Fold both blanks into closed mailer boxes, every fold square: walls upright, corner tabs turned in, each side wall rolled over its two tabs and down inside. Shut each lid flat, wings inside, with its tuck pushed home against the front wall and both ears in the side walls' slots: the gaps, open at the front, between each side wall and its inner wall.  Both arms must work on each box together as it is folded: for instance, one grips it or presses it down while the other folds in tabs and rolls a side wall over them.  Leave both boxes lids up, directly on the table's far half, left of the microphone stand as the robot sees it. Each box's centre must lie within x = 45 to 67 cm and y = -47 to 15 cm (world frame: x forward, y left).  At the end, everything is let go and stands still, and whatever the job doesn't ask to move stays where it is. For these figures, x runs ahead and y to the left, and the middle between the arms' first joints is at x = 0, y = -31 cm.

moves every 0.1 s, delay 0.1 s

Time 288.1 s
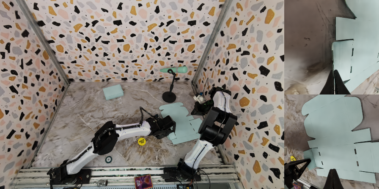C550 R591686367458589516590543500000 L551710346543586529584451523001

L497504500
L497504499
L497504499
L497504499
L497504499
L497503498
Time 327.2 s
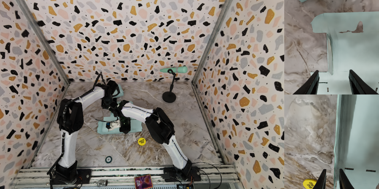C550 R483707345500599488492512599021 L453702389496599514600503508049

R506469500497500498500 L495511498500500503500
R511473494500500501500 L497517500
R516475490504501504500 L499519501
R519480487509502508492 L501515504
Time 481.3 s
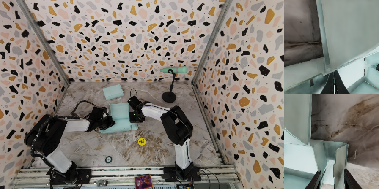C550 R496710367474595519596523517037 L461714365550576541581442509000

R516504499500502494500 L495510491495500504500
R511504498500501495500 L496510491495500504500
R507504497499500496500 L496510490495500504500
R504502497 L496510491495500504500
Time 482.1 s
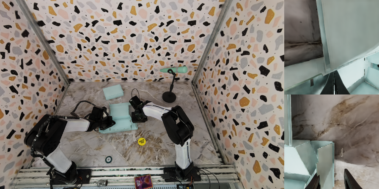C550 R500710367481596520598517515037 L461714365550576541581442509000

R498502505500500502504 L496510491495500504500
R497503510 L496510491495500504500
R497503515500500504508 L496510491495500504500
R495504519499500505506 L495510491495500504500
R493507521499500504519 L495510491495500504500
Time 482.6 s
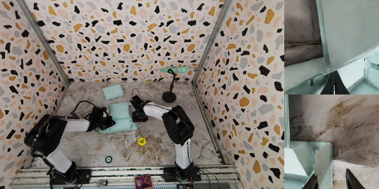C550 R501710369480596520597517514045 L461714365550576541581442509000

R492510520500499503516 L496510491495500504500
R488510511499499502508 L496510491495500504500
R485508504 L496510491495500504500
R482505502500499503500 L495510491495500504500
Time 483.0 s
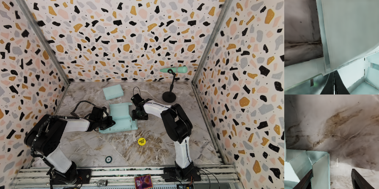C550 R501712372480596520598518514061 L461714365550576541581442509000

R481504501500499503500 L495510491495500504500
R482504501 L496510491495500504500
R485504503 L496510490495500504500
R491501501500501503495 L496510491495500504500
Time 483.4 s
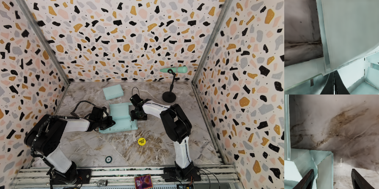C550 R499712371479596520597518515061 L461714365550576541581442509000

R495497498500501503495 L495510491495500504500
R498496495500501503491 L495510491495500504500
R501495491500501503493 L495510491495500504500
R501493484 L496510490495500504500
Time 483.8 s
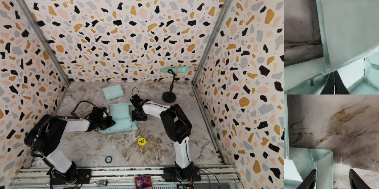C550 R500712369480596519597517514051 L461714365550576541581442509000

R498491479501500503500 L496510490495500504500
R496493478501500504500 L496510491495500504500
R493495480501500504500 L495510491495500504500
R491503489501501504512 L496510491495500504500
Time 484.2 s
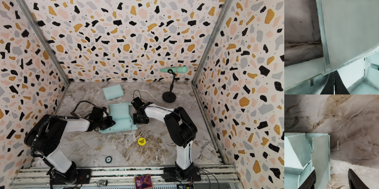C550 R503710362480596518597518515050 L461714365550576541581442509000

R489509498501501503512 L496510491495500504500
R486508504502501503506 L496510491495500504500
R484506505502501503500 L495510491495500504500
R487507503 L495510491495500504500
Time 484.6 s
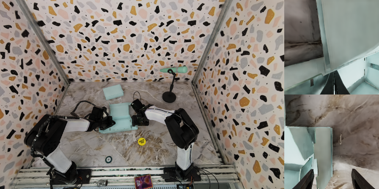C550 R501711361478595520597519515061 L461714365550576541581442509000

R490507503 L496510491495500504500
R493507505500501498500 L496510490495500504500
R494506507501501496500 L496510491495500504500
R495505509501501494494 L495510491495500504500
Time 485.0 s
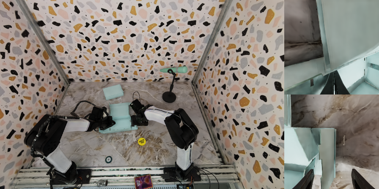C550 R500711361479595521597518515061 L461714365550576541581442509000

R495503510502501493494 L495510491495500504500
R497503509502501492493 L495510491495500504500
R498504508502501491500 L496510491495500504500
R499504507501501491495 L496510490495500504500
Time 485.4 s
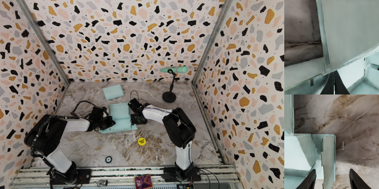C550 R500710364484596524598512515053 L461714365550576541581442509000

R500504508501501491500 L496510491495500504500
R500504508501501491495 L496510491495500504500
R500504508502501490500 L495510491495500504500
R499506505501500492500 L495510491495500504500
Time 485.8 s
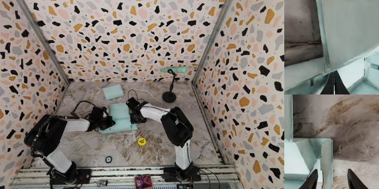C550 R500709366492596526599505515047 L461714365550576541581442509000

R499507503500500494500 L496510491495500504500
R499507502499500496500 L496510491495500504500
R498507502 L496510491495500504500
R496507503500500498486 L495510491495500504500
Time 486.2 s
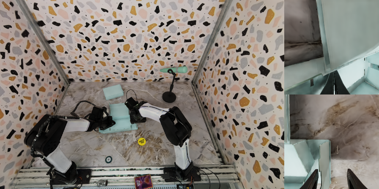C550 R501709366495596526599501515047 L461714365550576541581442509000

R496507503500500498486 L495510491495500504500
R497507502500500499480 L496510491495500504500
R497505501500500500487 L496510490495500504500
R499502501500500500473 L496510491495500504500
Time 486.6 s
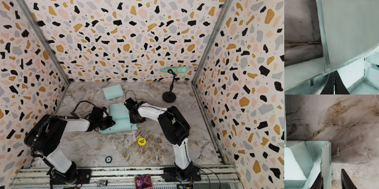C550 R501711366497597526599499515021 L461714365550576541581442509000

R499500502501501501479 L495510491495500504500
R499500502501501501495 L495510491495500504500
L495510491495499504500
L495510490495500504500
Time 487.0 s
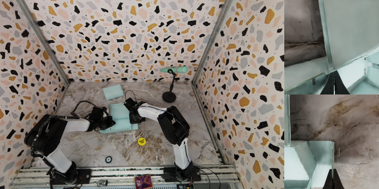C550 R500711367496597526599500515001 L461714365550576541581442508000

L495510491495499504500
L495509492496499503500
L495509492496499503500
L495509492496499503500
L495509492496499504500
L495509492496499503500
L495509492496499503500
L495509492496499503500
L495509492496499503500
L495509492496499503500
L495509492496499504500
L495509492496499503500
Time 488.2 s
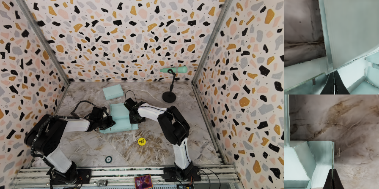C550 R500711367496596526599500515001 L461714365550576541581442508000

R499496500 L495509492496499503500
R498492500 L495509492496499503500
R498488500 L495509492496499504500
R498484500 L495509492496499503500
R490475499 L495509492496499503500
R483466498 L495509492496499503500
R482471498 L495509492496499504500
R483481498 L495509492496499503500
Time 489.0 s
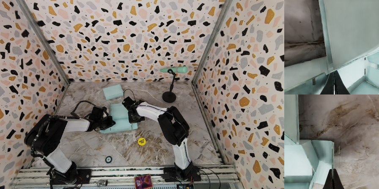C550 R498705366499596526599497515001 L461714365550576541581442508000

R483489499 L495509492496499503500
R482490499 L495509492496499503500
R478490499 L495509492496499503500
R476491498499500504500 L495509492496499503500
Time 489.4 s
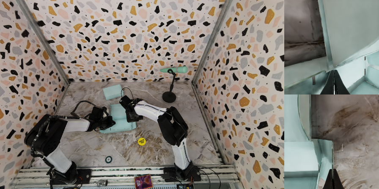C550 R496703366500596527599496515001 L461714365550576541581442508000

R474493498499500504500 L495509492496499503500
R474496498499500504500 L495509492496499503500
R479498499499500503500 L495509492496499503500
R485501500499500503500 L495509492496499503500
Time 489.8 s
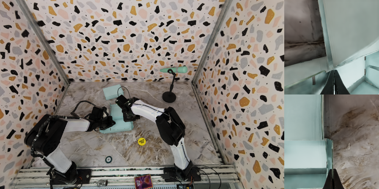C550 R490700365498596527599497515001 L461714365550576541581442508000

R492502501 L495509492496499503500
R495502500 L495509492496499503500
R496502500498499501514 L495509492496499503500
R496502500498499501512 L495509492496499503500
